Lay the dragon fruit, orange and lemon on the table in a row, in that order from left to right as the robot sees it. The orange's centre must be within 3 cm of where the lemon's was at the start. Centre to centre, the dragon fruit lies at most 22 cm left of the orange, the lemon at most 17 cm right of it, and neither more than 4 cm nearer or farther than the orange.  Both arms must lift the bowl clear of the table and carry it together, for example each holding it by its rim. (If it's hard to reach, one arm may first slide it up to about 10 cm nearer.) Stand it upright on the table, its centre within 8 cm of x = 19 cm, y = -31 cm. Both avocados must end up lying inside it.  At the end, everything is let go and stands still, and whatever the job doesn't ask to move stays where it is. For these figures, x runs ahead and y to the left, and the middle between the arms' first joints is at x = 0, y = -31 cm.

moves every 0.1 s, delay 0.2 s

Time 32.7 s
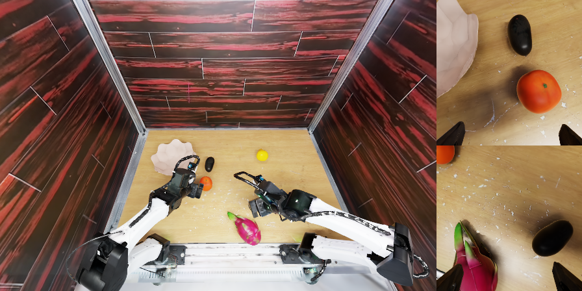C551 R543688318479588542592503539089 L472696348524573564594500465090

R501509463502501495500 L517504496497508500500
R501510465503502495500 L513503499498507500500
R501510470504502495500 L511502501499506500500
R503510480504504495500 L509498503500505499500
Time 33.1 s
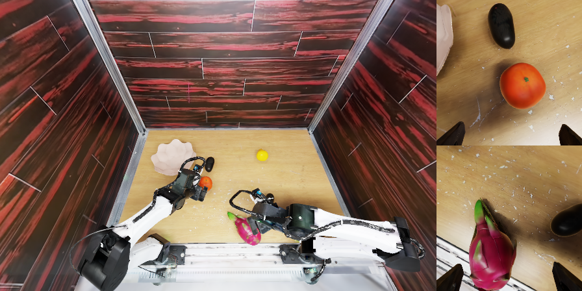C551 R540688303476588541588503547089 L477699345528577557591498458090

R503511486504505495500 L508496504501504499500
R502511490504504496500 L507495505502503499500
R500510490505503497500 L507495505502503499500
R500509492505502497500 L506495506502503499500
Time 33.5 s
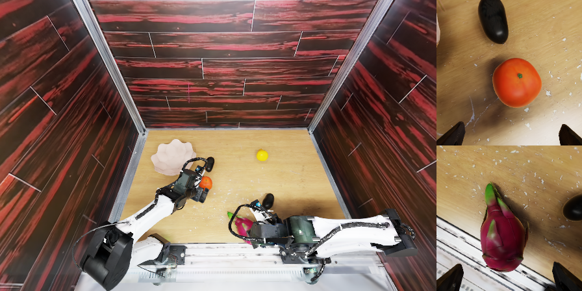C551 R538689294476588540587502549089 L478701344529579554589498455090

R502509498505503496500 L506494506502503499500
R502511501505502496500 L506494506502503499500
R502512502505502496500 L506494506502503498500
R501514501505500496500 L506495506502503498500
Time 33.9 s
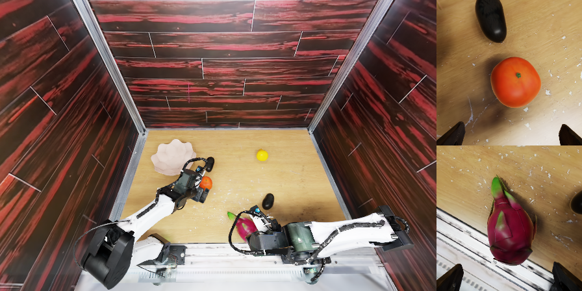C551 R537690290475588541587502549089 L478701344530579553589498454090

R501514501505500496500 L505495505502502499500
R501514503505501496500 L504496505
R501514504505501497500 L503497505
R501514505505501497500 L502497505
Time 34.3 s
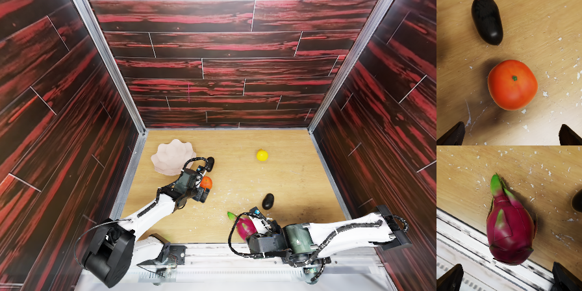C551 R537691289476588541587501549089 L479701344532579553588497452090

R501513505505500497500 L502498504
R500510505505500498500 L502498503
R501508505505500497500 L502498502
R501508505505500497500 L501498502
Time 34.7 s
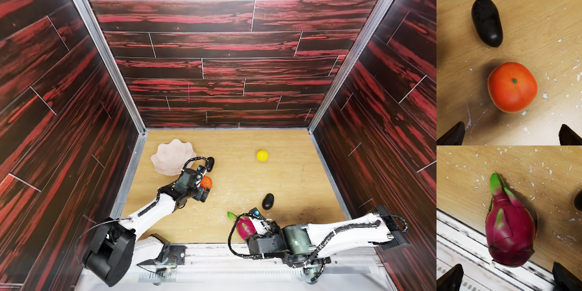C551 R537693289476588541587501549089 L480701345532578553588497452090

R502507505504500497500 L501498502
R502508505504500497500 L501498502
R502507504504500497500 L501499501
R501504503503500498500
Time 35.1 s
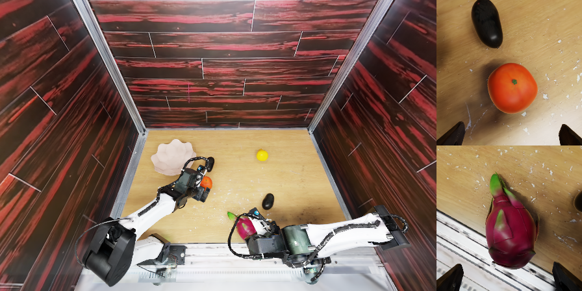C551 R537694289476587542587501548089 L480701345532578554587497452090

R500501501
hold
hold
hold
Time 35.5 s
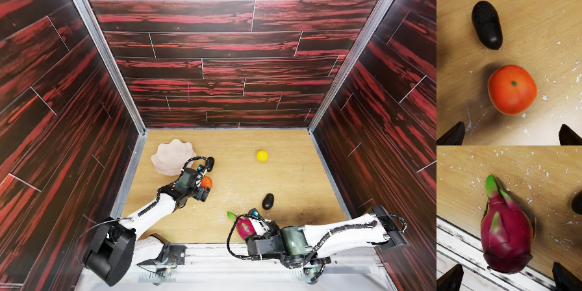C551 R537695290478586545588498548089 L480701346532578554587497451090

hold
L504508506
L507517512
L510525518
L512525522
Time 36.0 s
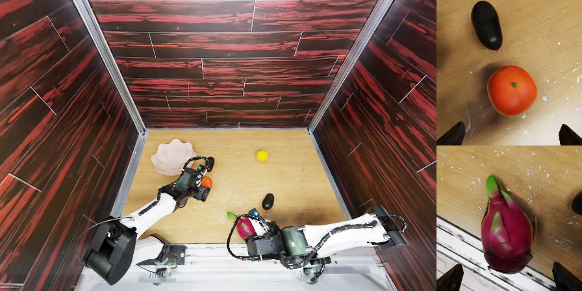C551 R537695290477586545587498548089 L480702346532578553587497451090

L512519522503501498500
L511513521504500498500
L510505518504500497500
L508502515504500498500
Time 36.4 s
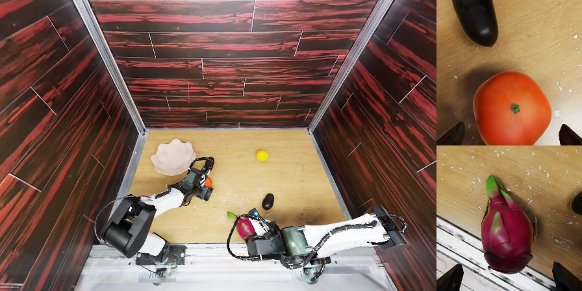C551 R537695290477586545587498548089 L483713351531581550587497451090

L505501511503500498500
L503502507
L502502505
L501502504
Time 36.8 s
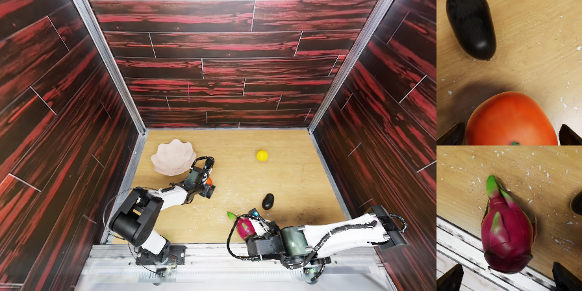C551 R537695290477586545587498548089 L485714355532579553587497451090

L500501503500500500494
L500501502500500500494
L499501501500500500488
L499502500500499500488
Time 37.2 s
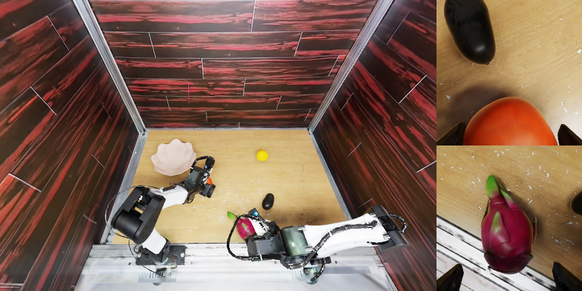C551 R537695290477586545587498548089 L486714356533578553587497450086

L498502500500499500488
L498503500499499500488
L499491500499500500488
L500478501499500500488
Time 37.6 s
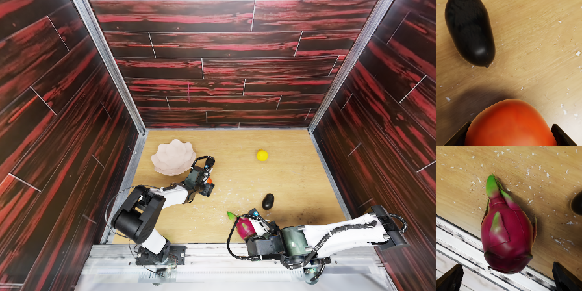C551 R537695290477586545587498548089 L486714356533577554587497450072

L508469507499501501488
L515462512500502500494
L521469516500502500494
L524479515498502501494
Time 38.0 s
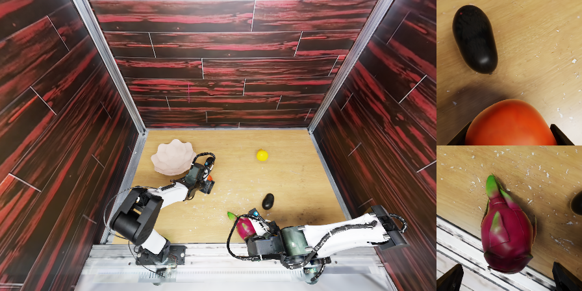C551 R537695290478586545587497548089 L488709359533577554587497450070

L526493515496502502504
L527500516495502503500
L526502518495501503500
L527501520496501502500
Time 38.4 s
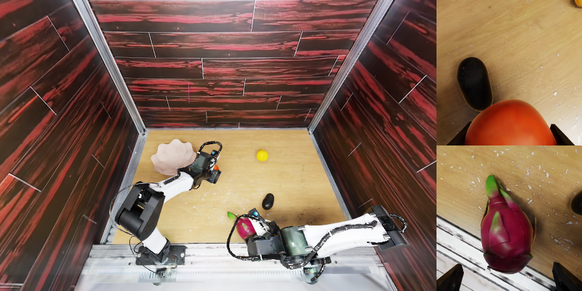C551 R537695290478586545587497548089 L496700368536575555585497447070

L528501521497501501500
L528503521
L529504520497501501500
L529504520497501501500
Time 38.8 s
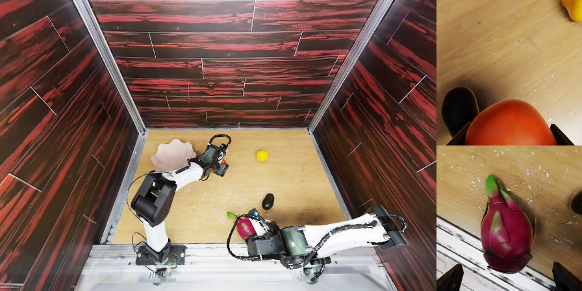C551 R537695290478586545587497548089 L506699377538576553583497445070

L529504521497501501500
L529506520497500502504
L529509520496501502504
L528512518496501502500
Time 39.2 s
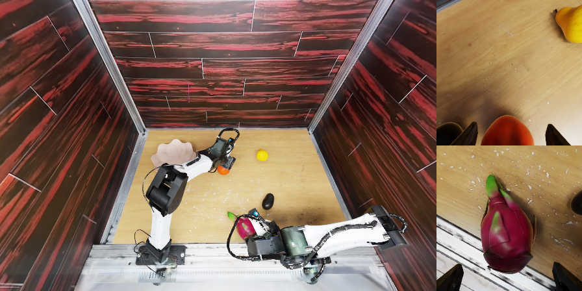C551 R537695290478586545587497548089 L516699386539576552582497443063

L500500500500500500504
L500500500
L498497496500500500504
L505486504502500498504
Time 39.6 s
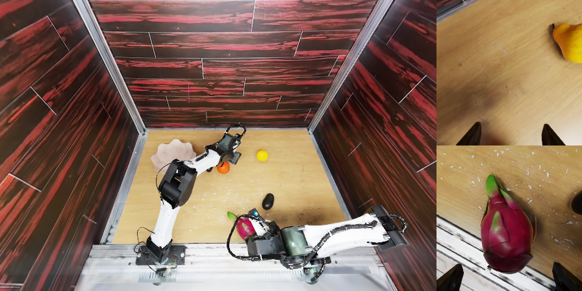C551 R537695290478586545587497548089 L523702392539576551581497441056

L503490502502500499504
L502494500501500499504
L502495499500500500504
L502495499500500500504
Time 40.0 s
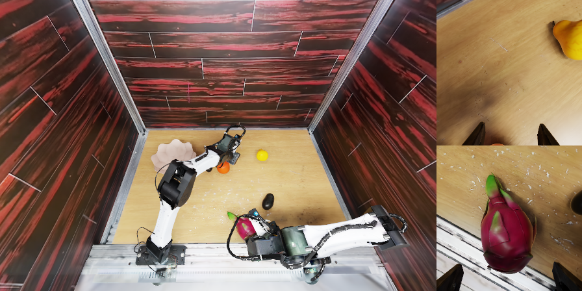C551 R538695290478586545587497548089 L523701392540576551581497441048

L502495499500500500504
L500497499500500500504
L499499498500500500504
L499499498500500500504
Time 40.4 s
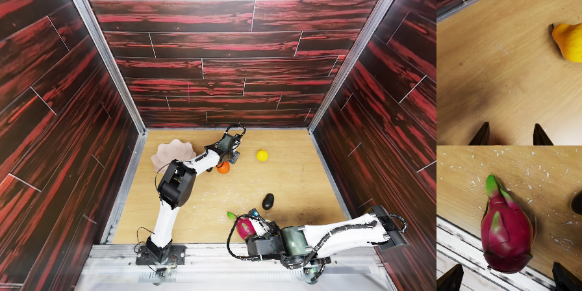C551 R538695290478586545587497548089 L523700393540575552581497441040

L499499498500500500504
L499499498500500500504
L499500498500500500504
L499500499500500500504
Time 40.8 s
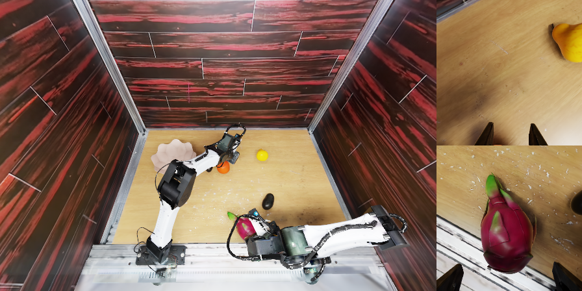C551 R538695290478586545587497548089 L523700393540575552581497441031

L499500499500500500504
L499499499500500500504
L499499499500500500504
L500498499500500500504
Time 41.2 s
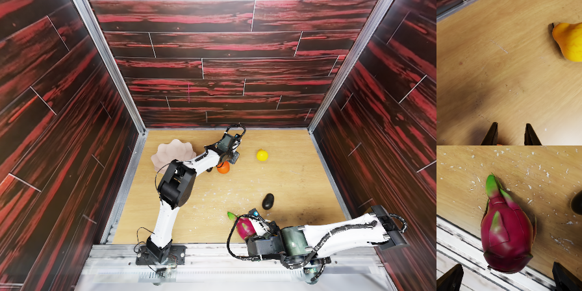C551 R538695290478586545587497548089 L523700393540576552581497441023

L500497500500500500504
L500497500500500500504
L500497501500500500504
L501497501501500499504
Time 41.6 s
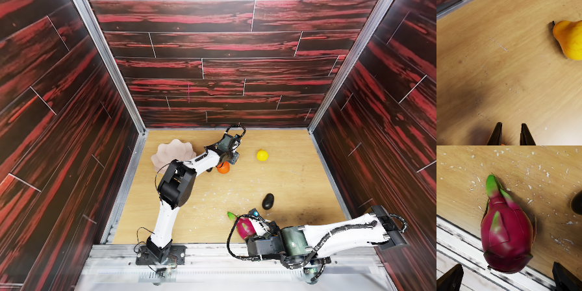C551 R538695290478586545587497548089 L523701392540576551581497441015

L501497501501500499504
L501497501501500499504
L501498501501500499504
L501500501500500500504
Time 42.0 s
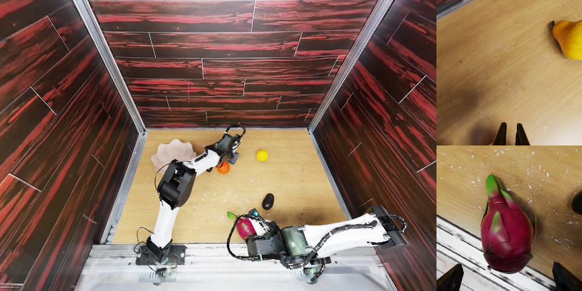C551 R538695290478586545587497548089 L523700392540576551581497441007

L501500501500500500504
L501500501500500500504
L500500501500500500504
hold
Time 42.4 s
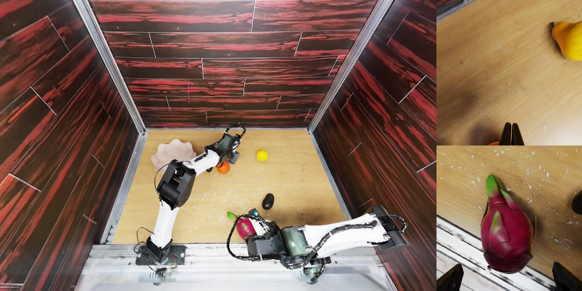C551 R538695290478586545587497548089 L523700392540576552581497441000

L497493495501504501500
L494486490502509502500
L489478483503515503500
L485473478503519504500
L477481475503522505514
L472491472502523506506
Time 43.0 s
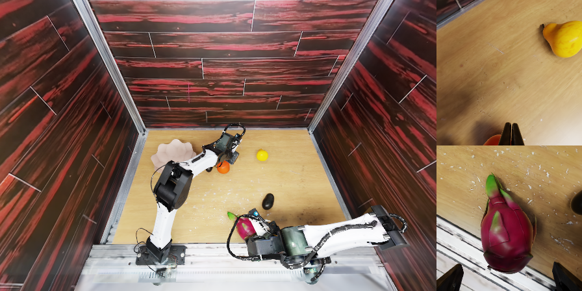C551 R538695290478586545587497548089 L522694389544575550576500435000

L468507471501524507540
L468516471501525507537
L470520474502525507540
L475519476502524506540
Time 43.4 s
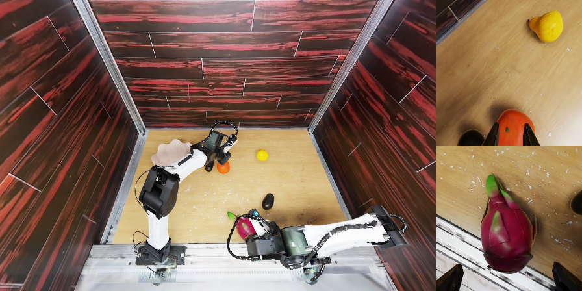C551 R538695290478586545587497548089 L512689383550574545562506422032

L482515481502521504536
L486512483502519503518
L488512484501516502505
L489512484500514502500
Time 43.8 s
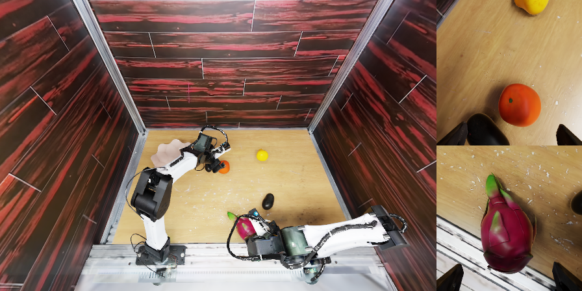C551 R538695290478586545587497548089 L503693378553576537546511412086

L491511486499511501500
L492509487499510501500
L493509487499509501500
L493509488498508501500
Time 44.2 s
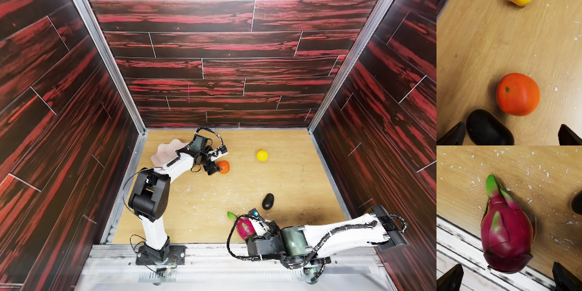C551 R538695290478586545587497548089 L499695376556576533536514408089

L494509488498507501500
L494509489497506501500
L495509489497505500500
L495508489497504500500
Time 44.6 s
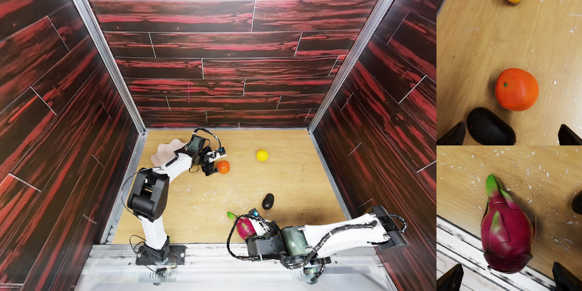C551 R538695290478586545587497548089 L498696375557576531530516406089

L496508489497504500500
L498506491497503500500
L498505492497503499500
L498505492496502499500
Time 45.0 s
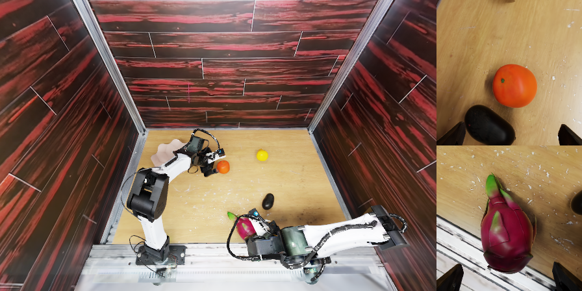C551 R538695290478586545587497548089 L497697374557577530528516405089

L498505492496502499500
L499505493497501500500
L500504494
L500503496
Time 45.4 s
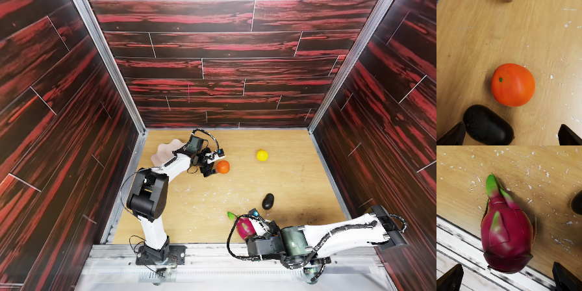C551 R538695290478586545587497548089 L496697373558577528527515405089

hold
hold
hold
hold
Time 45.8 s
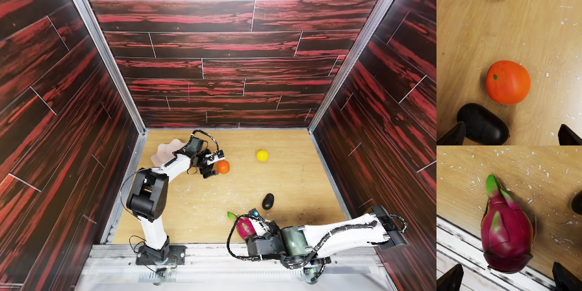C551 R538695290478586545587497548089 L496698372558577527527513405089

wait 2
L507508506
L515515512500501500500
L522525517
L527535520
L526537520
L523532521
L518523522502496500500
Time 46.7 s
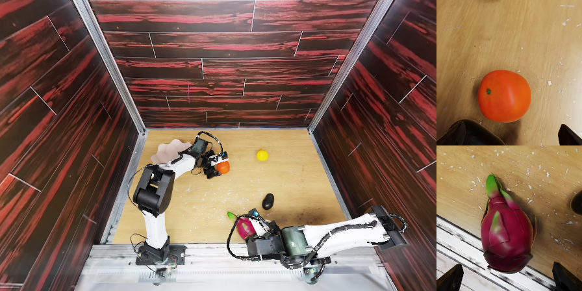C551 R538695290478586545587497548089 L502705373558578524523512404089

L514517521503496500500
L510513518502496500500
L508512515501497500500
L506512513501497500500
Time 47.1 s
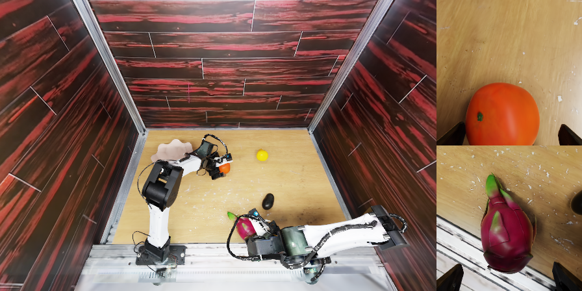C551 R538695290478586545587497548089 L507711376559577524523513404089

L505512511
L504511509500497501494
L503511508500497501494
L503511508499497501488
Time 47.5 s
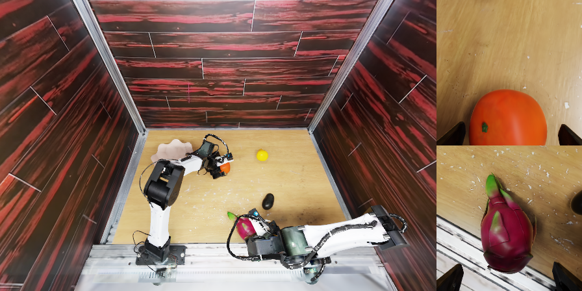C551 R538695290478586545587497548089 L508712378559576525524514404088

L502511508499497501488
L502512508499497501488
L501510506500498501488
L500496504499498502488
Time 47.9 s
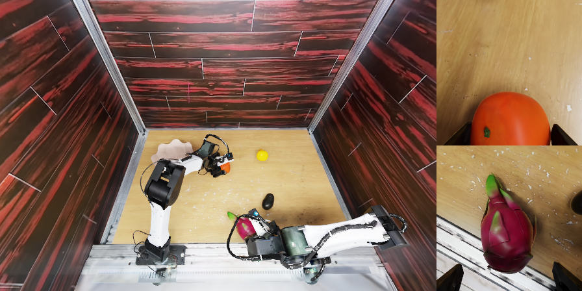C551 R538695290478586545587497548089 L509712379559576526525513404073

L499482502499498502488
L505471505499496502488
L511463508499495501494
L510468505499496500494
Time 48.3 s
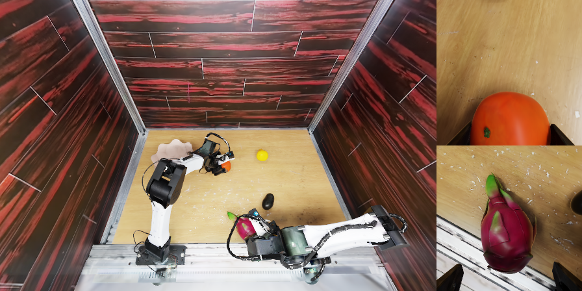C551 R538695290478586545587497548089 L509711381558577527527514405069

L504478501499498500494
L496492496498499501504
L495494495
L497492497
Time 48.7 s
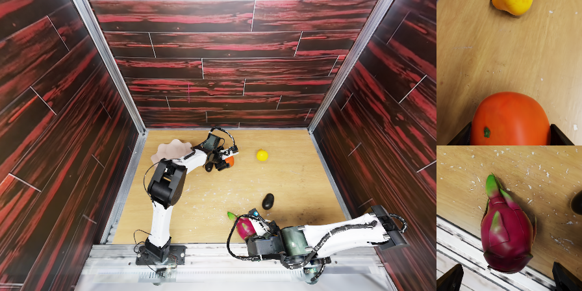C551 R538695290478586545587497548089 L513704383557577529529515405069

L498491498
L498490499
L499490499
L500489500
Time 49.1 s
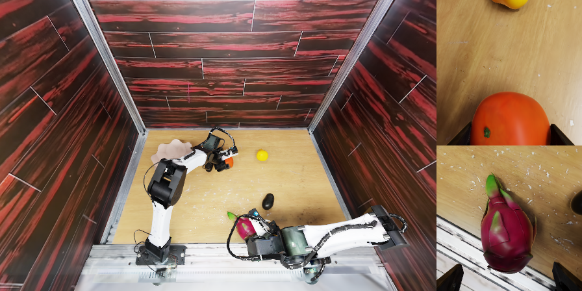C551 R538695290478586545587497548089 L513705382556578528529513405069

L501490501
L501493501
L500498500
hold
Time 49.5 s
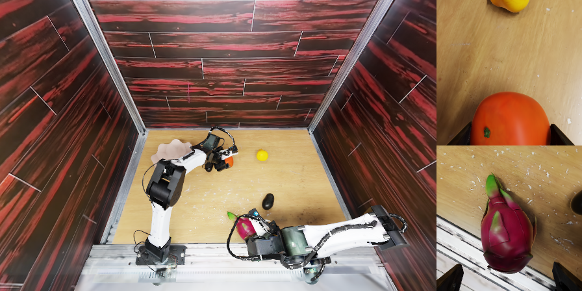C551 R538695290478586545587497548089 L513703382556578529529514405069

hold
L510499508500499499500
L519498516
L529498525500496499500
L534510527497494501500
